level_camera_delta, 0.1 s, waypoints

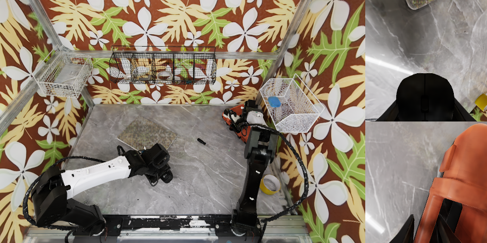R 314 849 643, -22 90 36, 69 -11 71, 29. L -84 785 329, 33 91 24, 74 -41 54, 57. Camera 882, 1 78 63, 100 -1 0

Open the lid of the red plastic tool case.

R498499498499501500493 L499500500500501501474
